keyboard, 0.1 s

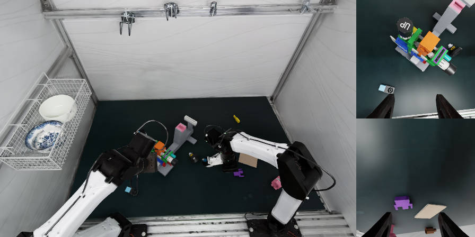R 238 814 400, 28 95 11, -4 -10 99, 63. L -123 651 334, 9 84 53, 99 -10 -1, 59. Camera 875, 0 77 64, 100 1 0

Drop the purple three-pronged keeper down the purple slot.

L> x1
